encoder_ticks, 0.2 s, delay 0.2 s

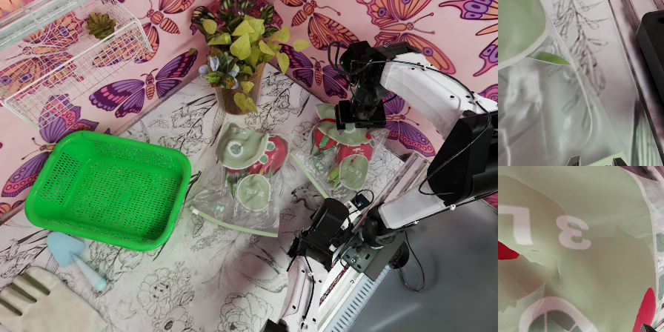R joints -32 92 73 -74 9 17, 212 -465 120, -13 -9 -99, -74 -65 15, 67. L joints -77 138 92 6 19 14, 86 -299 13, -15 -78 -61, -98 17 2, 19. Camera 163 7 749, 27 -29 -92, -73 -69 1
1685,3098,2874,1205,2148,2246,67,1168,3616,3093,2114,2265,2206,19

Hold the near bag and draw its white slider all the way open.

1690,3099,2871,1202,2163,2246,66,1173,3604,3083,2124,2252,2190,34
